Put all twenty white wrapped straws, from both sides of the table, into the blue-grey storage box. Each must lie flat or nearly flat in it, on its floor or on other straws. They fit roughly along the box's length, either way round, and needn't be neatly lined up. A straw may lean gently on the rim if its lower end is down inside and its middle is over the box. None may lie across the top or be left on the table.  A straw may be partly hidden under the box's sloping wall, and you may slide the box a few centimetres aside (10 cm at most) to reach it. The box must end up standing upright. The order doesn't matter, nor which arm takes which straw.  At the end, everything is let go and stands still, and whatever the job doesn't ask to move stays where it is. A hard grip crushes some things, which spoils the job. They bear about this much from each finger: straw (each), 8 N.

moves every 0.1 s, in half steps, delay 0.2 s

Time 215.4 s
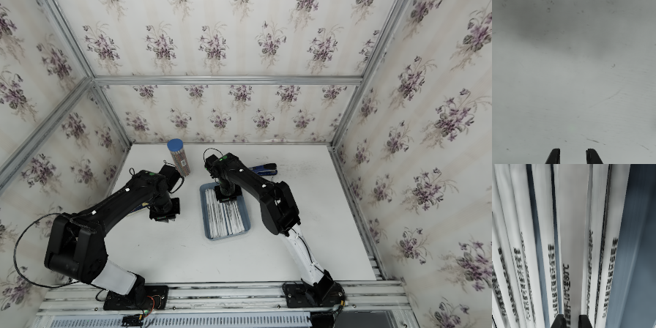C549 R489699368503600499597497523007 L434692343500600498597500523016

R500492500
R500492500
R500492500
R500492500
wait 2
R500504500
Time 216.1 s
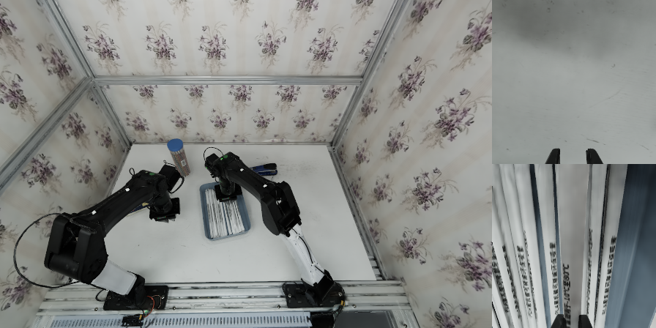C549 R489697368502600500597498523007 L434692343500600498597500523016

R500506500
R500506500
R500506500
R500504500
R500504500
R502518498
R502532498
R500542498
R495542505
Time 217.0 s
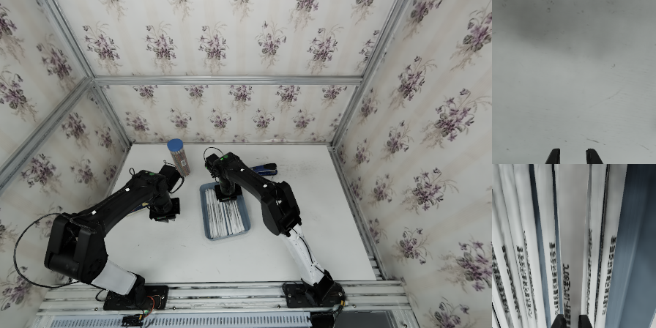C549 R490701367504600498597497523007 L434692343500600498597500523016

R491532508
R491526508
R491514508505500503513
R493506507503500504513
